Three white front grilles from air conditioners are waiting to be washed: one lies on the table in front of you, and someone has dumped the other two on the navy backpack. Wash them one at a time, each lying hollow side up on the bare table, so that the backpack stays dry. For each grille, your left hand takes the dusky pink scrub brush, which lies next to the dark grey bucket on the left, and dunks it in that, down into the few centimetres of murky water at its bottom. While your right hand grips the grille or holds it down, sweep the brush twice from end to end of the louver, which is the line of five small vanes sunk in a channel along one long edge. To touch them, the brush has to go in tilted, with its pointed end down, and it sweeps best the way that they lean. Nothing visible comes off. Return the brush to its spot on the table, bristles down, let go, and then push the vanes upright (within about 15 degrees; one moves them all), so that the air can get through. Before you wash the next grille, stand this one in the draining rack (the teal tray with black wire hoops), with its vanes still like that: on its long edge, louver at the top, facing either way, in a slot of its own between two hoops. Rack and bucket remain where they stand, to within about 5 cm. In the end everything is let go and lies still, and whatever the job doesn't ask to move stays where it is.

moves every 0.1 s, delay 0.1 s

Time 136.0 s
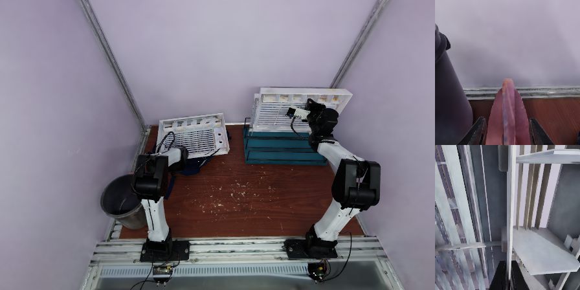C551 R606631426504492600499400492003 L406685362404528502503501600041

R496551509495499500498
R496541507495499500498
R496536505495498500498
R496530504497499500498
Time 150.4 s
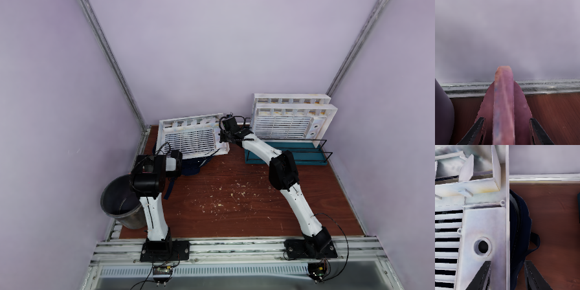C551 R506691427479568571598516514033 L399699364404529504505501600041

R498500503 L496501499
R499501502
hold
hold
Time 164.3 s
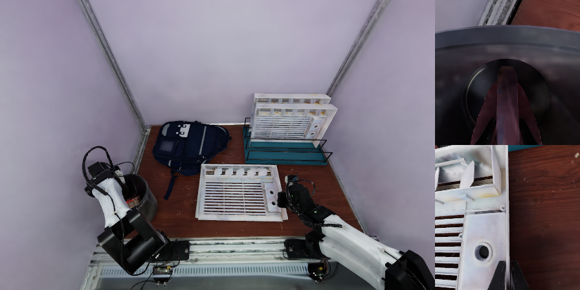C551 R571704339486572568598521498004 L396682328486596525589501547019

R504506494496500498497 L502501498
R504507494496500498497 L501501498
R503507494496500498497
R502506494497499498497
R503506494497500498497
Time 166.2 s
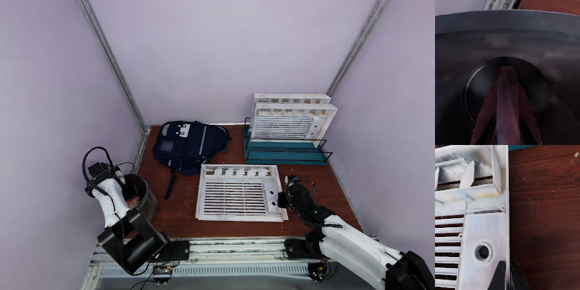C551 R572704339486572568598521498004 L397682328487596524588500547019

R501504496 L502478500503500503490
R501504497 L504457499507500506490
R501504497 L506437495512500510490
R501504497 L507426492515500512490
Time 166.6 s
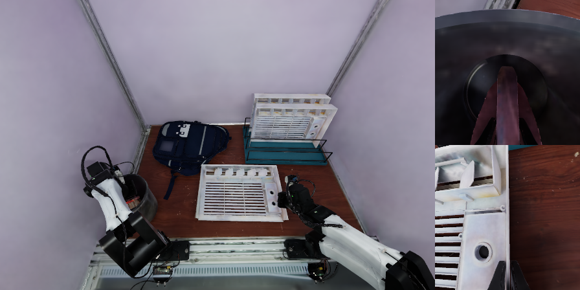C551 R572704339486572568598521498004 L397677327485595526588501547019

R501504497 L514431483515500512490
R501504497 L519439477514501510490
R501504497 L523447473512502509490
R501504497 L524448473512502509490
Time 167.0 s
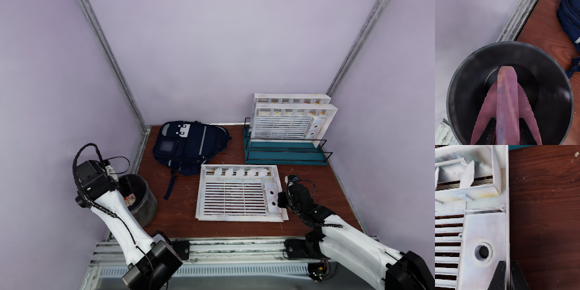C551 R572704339486572568598520498004 L401655321470586541587506550019

R501504497 L528449477512503510490
R501504497 L532450480512504510490
R501504497 L534463497509509504490
R501504497 L534476513505512499490
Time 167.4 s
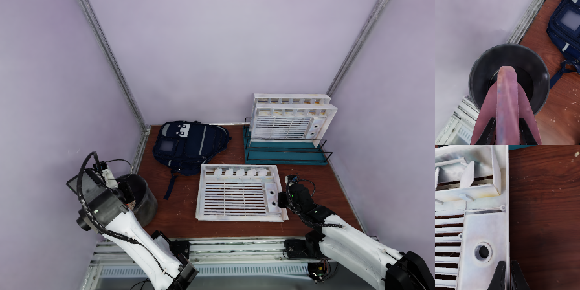C551 R572704339486572568598520498004 L411638311460575553586510550019

R501504497 L533489526501514495490
R501504497 L530495529500511493490
R501504497 L525496527500506494490
R501504497 L523496526501504495490
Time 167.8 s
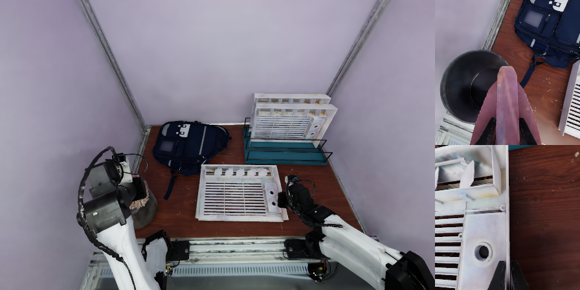C551 R572704339486572568598520498004 L425637320480579559596504528019

R501504497 L524497527502503496490
R501504497 L525498528503503496490
R501504497 L526499529504503496490
R501504497 L526501530505503496490
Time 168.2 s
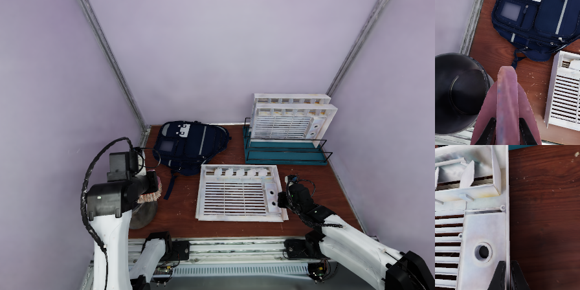C551 R572704339486572568598520498004 L434639325490582557598499518019

R501504497 L527505531504503496490
R501504497 L529507532503504496490
R501504497 L530507533503505496490
R501504497 L532507534504505496490
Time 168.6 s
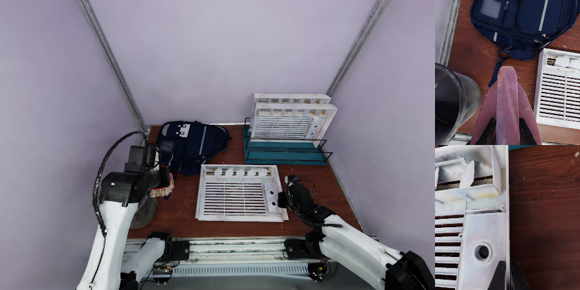C551 R572704339486572568598520498004 L444643332499583555599495509019

R501504497 L533508533504505496490
R501504497 L535508533504506496490
R501504497 L535507532504506495490
R501504497 L537508533504507495490
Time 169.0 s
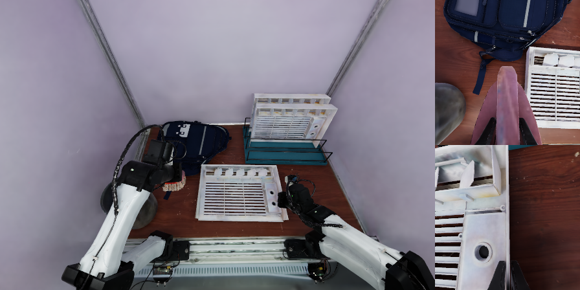C551 R572704339486572568598520498004 L453649339506585552600493502019

R501504497 L539509531504507494490
R501504497 L541509531503508494490
R501504497 L542509530503508493490
R501504497 L543510530503508493490
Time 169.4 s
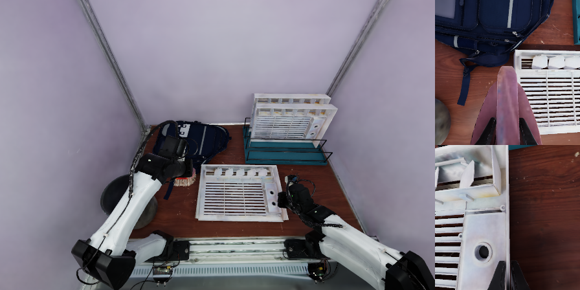C551 R572704339486572568598520498004 L463655346512586549599490494019

R501504497 L544510529503509493490
R501504497 L544510529503509493490
R501504497 L545510528503509493490
R501504497 L545510528503510493490
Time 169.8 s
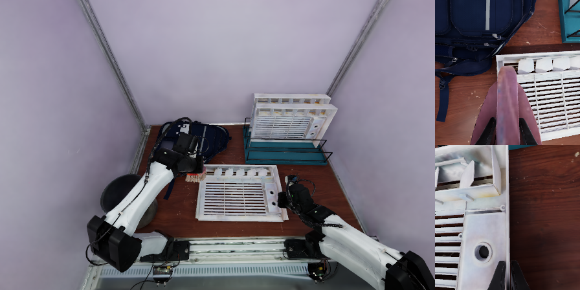C551 R572704339486572568598520498004 L475662354520587545598485486019

R501504497 L543511526504509493490
R501504497 L541512525504508493490
R501504497 L531505520505507494490
R501504497 L522509514505505495490
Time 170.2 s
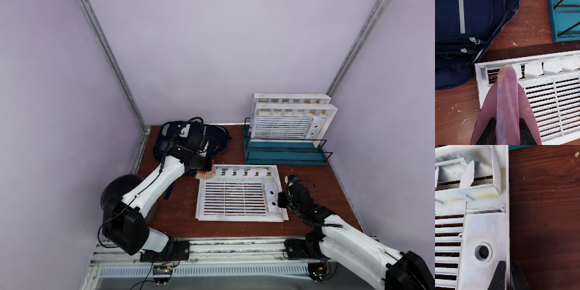C551 R572704339486572568598520499004 L484669359526587542596481480019

R501504497 L515513510505503496490
R501504497 L512517507504503497490
R501504497 L511514507504503497490
R501504497 L512509509505502497490
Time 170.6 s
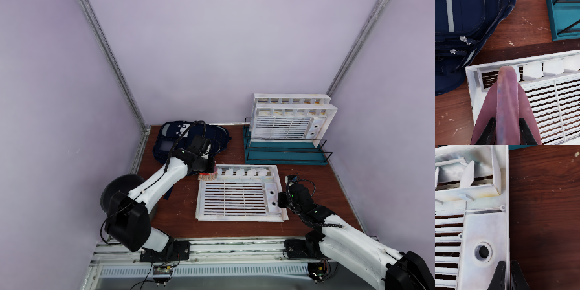C551 R572704339486572568598520499004 L485675360527587541596480479019

R501504497 L512506509505502497490
R501504497 L511505509505502498490
R501504497 L510506508504502498490
R501504497 L510507507504502498490
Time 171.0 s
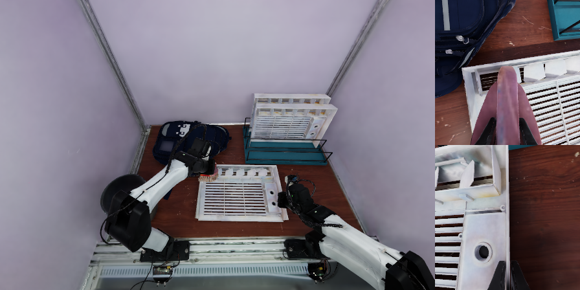C551 R572704339486572568598520499004 L485677360528586543595479478019

R501504497 L510508507504502498490
R501504497 L510505507503502498490
R501504497 L510502507503502498490
R501504497 L509500506503502499490
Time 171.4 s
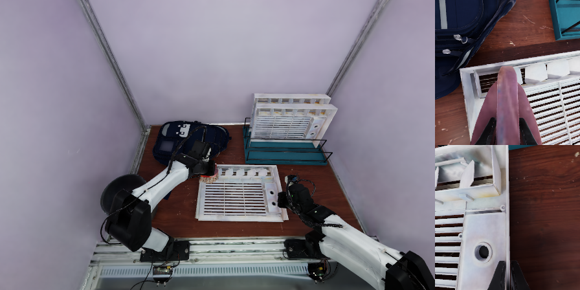C551 R572704339486572568598520499004 L486680360529585543595479478019

R501504497 L509499505503502499490
R501504497 L508500505503502499490
R501504497 L508499505503502499490
R501504497 L507500504502502499490
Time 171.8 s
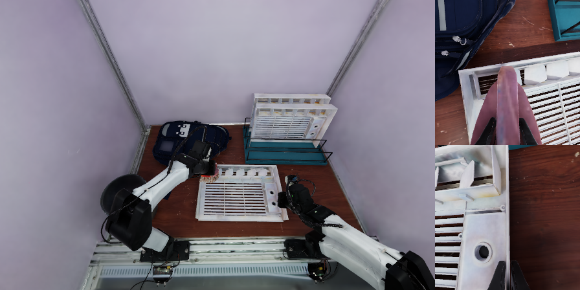C551 R572704339486572568598520499004 L487680361529585544595479478019

R501504497 L505500503
R501504497 L503499502
R501504497 L502499501
R501504497 L501498500
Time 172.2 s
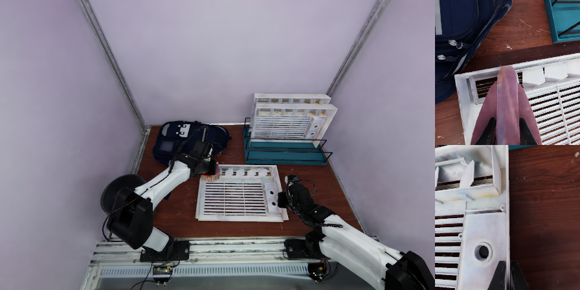C551 R572704339486572568598520499004 L488680362530584545595479476019

R501504497
R501504497
R501504497
R501504497 L512506501
R501504497 L523513501
R501504497 L530498501
R501504497 L531480502
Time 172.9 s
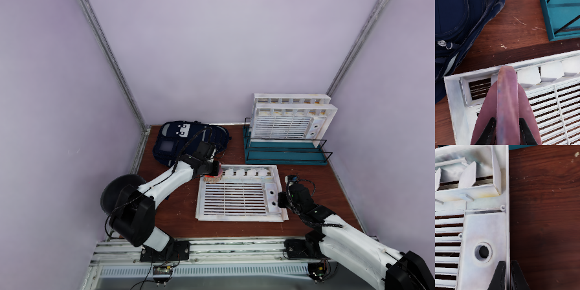C551 R572704339486573567598520498004 L493681362530584545594480474019

R500504497 L533489500
R500504497 L530503500499497499490
R501504497 L523519499498495501490
R501504497 L522524502499494501490
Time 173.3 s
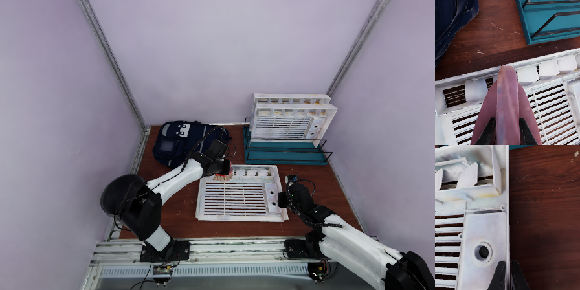C551 R572704339486573567598520498004 L504679361534584543593477471019

R501504497 L524498505501494500490
R501504497 L526478503500495500490
R501504497 L533488502500497499490
R501504497 L530503499499497500490
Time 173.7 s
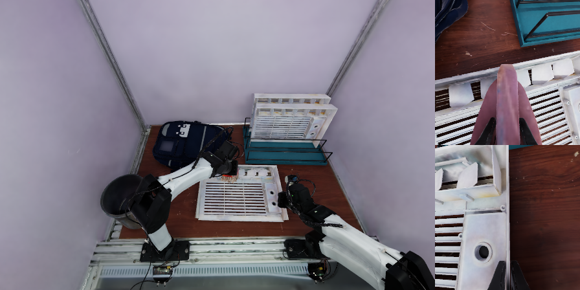C551 R572704339486573567598520498004 L513679362533583544593478472019

R501504497 L521520499498497501490
R501504497 L519526503499498500490
R501504498 L521499507501499496490
R501504498 L524477505501501494490
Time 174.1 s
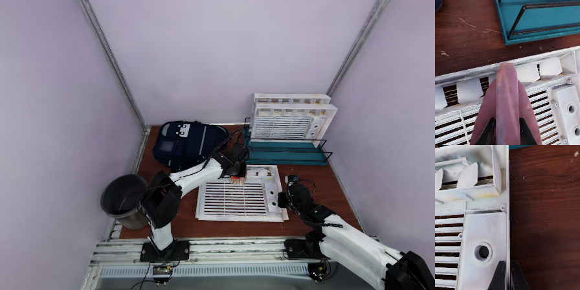C551 R572704339486573567598520498004 L521682361534584543593477471019

R501504497 L530487504500503493490
R501504497 L529501502500505493490
R501504497 L526518500499505494490
R501504498 L526526502499505494490
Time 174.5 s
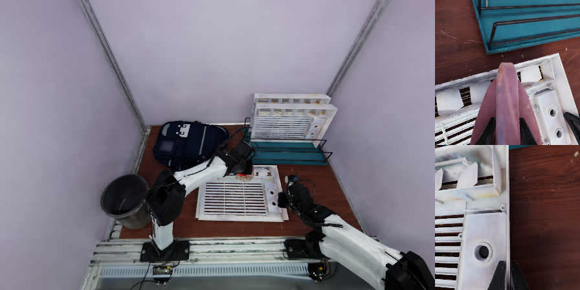C551 R572704339486573567598520498004 L531680362542581542589471466019

R501504497 L526505502499506493490
R501504497 L527480501500507492490
R501504497 L532488501500508491490
R501504497 L533501501500508491490
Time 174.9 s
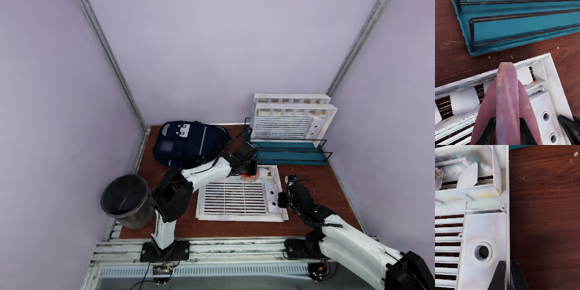C551 R572704339486573567598520498004 L537681363548578539586466462019

R501504497 L531518500499508493490
R501504497 L530525502499508493490
R501504497 L526493503500507493490
R500504497 L523462503502506493490
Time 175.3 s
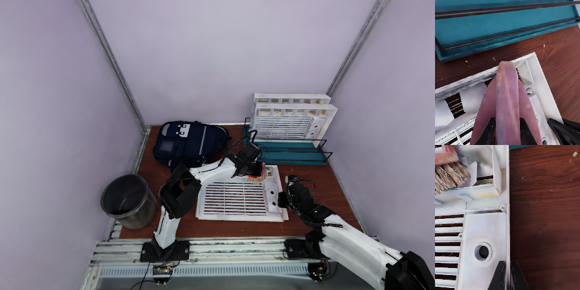C551 R572704339487573567598520498004 L545685363556576534581460457019

R500504497 L504459501501501498490
R500504497 L481461497501496504490
R500504497 L466473495499492508490
R501504497 L454478495500489510490
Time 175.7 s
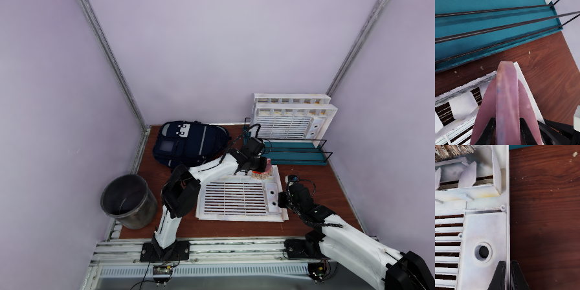C551 R572704339487573567598520498004 L548677363558575533579458455019

R500504497 L448477499502486511490
R500504497 L454482500502487509490
R500504497 L450488502501486510490
R501504497 L445493504501484511490
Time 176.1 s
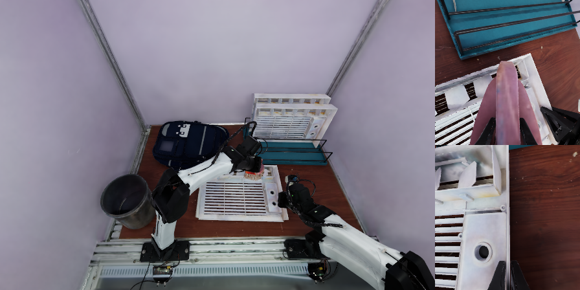C551 R572704339487573567598520498004 L538672360549579537585466460019

R500504497 L450495504501486511490
R500504497 L448492505502487509490
R500504497 L446490505502489507490
R500504497 L447492504502490506490
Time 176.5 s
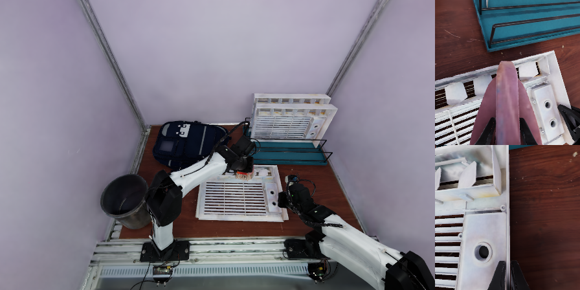C551 R572704339487573567598520498004 L525673360537584540592474469019

R500504497 L446491505502492504490
R500504497 L447491505503495503490
R500504497 L448493503503497502490
R500504497 L449492503502498501490
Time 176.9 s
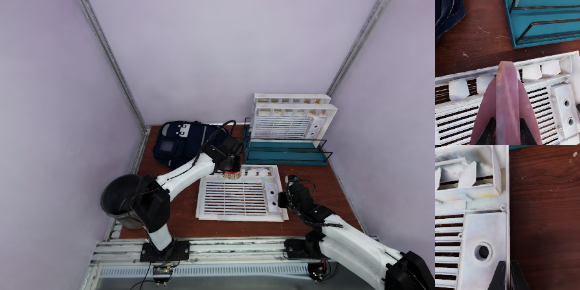C551 R572704339487573567598520498004 L512673361531585543594478475019

R500504497 L452491502
R500504497 L456491502
R500504497 L458495501
R500504497 L463498500
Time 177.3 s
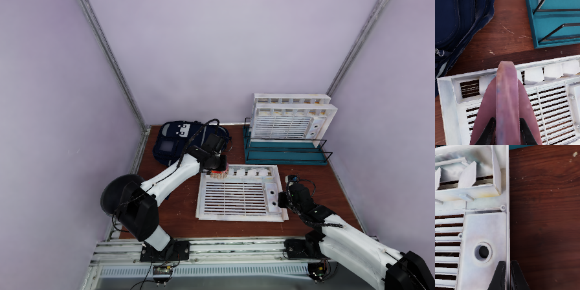C551 R572704339487573567598520498004 L495672363530585544595479477019

R500504497 L474499499502502500490
R500504497 L486503499503502499490
R500504497 L495506499503502499490
R500504497 L497505500503501498490
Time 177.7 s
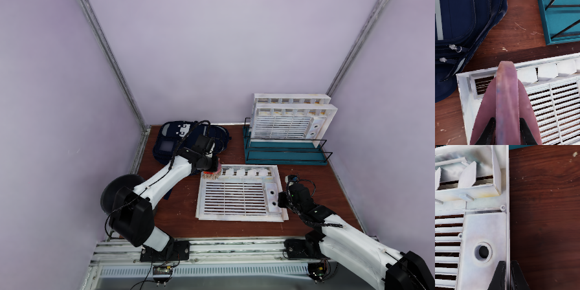C551 R572704339487573567598520498004 L489675362530586542595479476019

R500504497 L496503502503500498490
R500504497 L497501503503499498490
R500504497 L496502503503499499490
R500504497 L495502503503498499490
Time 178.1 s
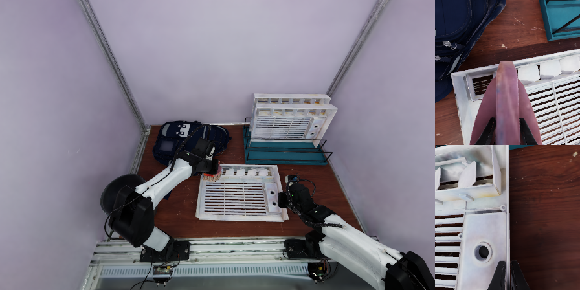C551 R572704339487573567598520498004 L490678361531585542594479474019

R500504497 L495504503502498499490
R500504497 L495504503
R500504497 L495504503
R500504497 L495502503
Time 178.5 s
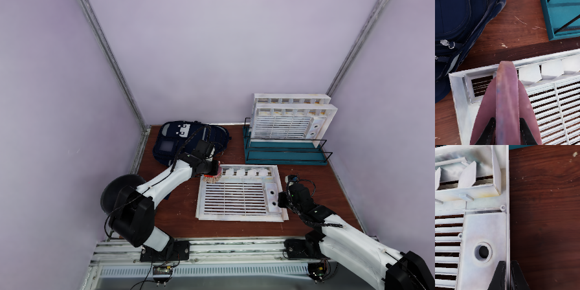C551 R572704339487573567598520498004 L490680362531585543594479474019

R500504497 L495501502
R500504497 L495499502
R500504497 L495499502
R500504497 L495499502
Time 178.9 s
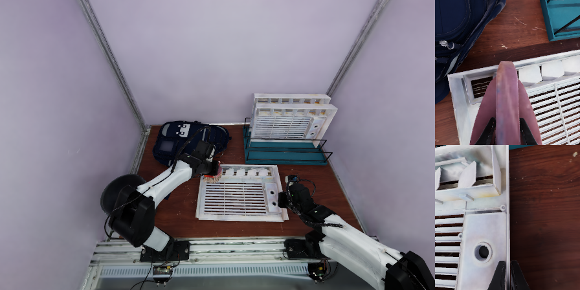C551 R572704339487573567598520498004 L490681362531584544594479474019

R500504497 L494499501
R500504497 L495499501
R500504497 L496499501
R500504497 L498497501
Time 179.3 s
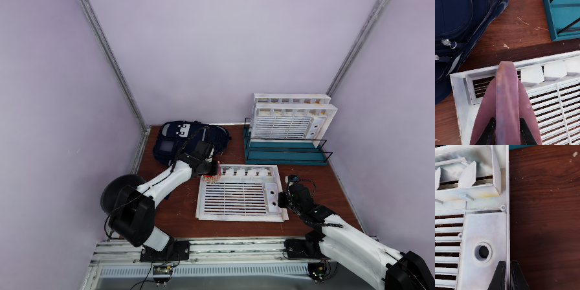C551 R572704339487573567598520498004 L489681362531585544594479475019

R500504497 L499497501
R501504497 L499497500
R500504497 L500497500
R500504497 L500497500
R500504497
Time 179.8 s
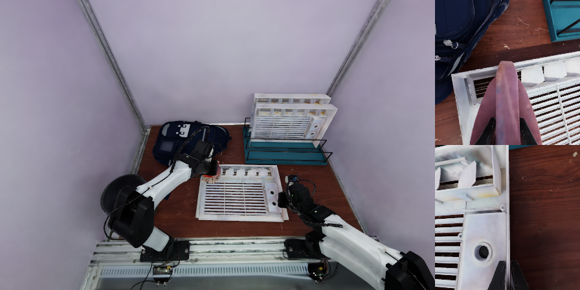C551 R572704339487573567598520498004 L489681362531584544594479475019

R500504497
R500504497
R500504497 L511507499499501500490
R500504497 L522514497497501500490
R500504497 L530500497497501500490
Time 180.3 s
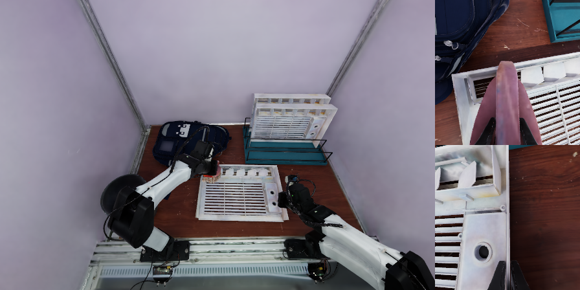C551 R572704339487573567598520498004 L490681362531584545594478476019

R500504497 L535486497496501501490
R500504497 L534491501
R500504497 L533505501
R500504497 L529528497497498503490
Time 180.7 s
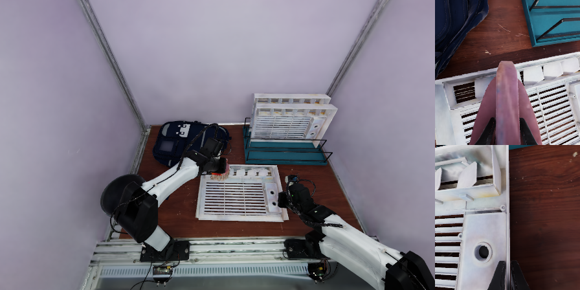C551 R572704339487573567598520498004 L501676362535583544593475473019

R500504497 L529537497496498504490
R500504497 L530511500498498503490
R500504497 L531485501
R500504497 L534488502
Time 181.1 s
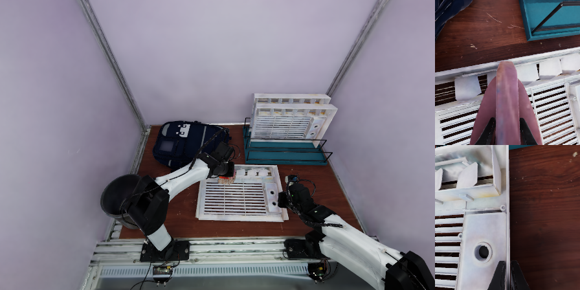C551 R572704339487573567598520498004 L510680361533585542594477475019

R500504497 L533507500
R500504497 L527531497497500503490
R500504497 L524540498496502502490
R500504497 L526513501498504499490
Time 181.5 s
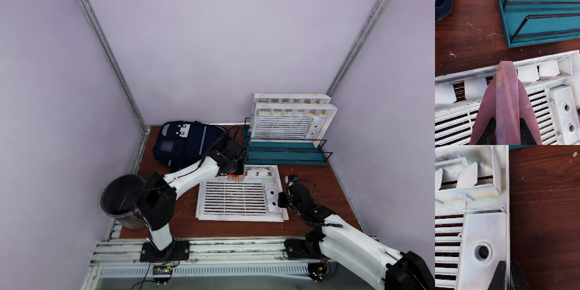C551 R572704339487573567598520498004 L520681361534584541593476474019

R500504497 L528486501500506496490
R500504497 L533490500500507494490
R500504497 L536504499499508493490
R500504497 L534528496497509495490
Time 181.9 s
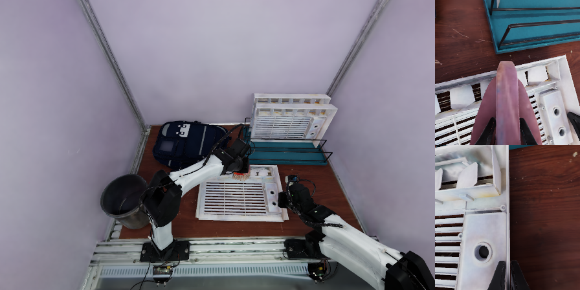C551 R572704339487573567598520498004 L526677363540581543591471470019

R500504497 L534539496496510496490
R500504497 L535516496497510495490
R500504497 L535490496499511494490
R500504497 L538491497500511493490
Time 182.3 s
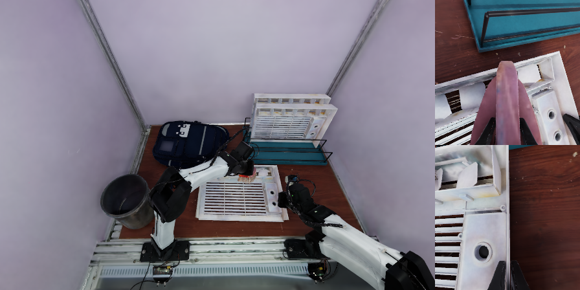C551 R572704339487573567598520498004 L534683363546580537587465466019

R500504497 L540503498501512492490
R500504497 L537527496499512494490
R500504497 L536541495497512496490
R500504497 L531511495498510496490
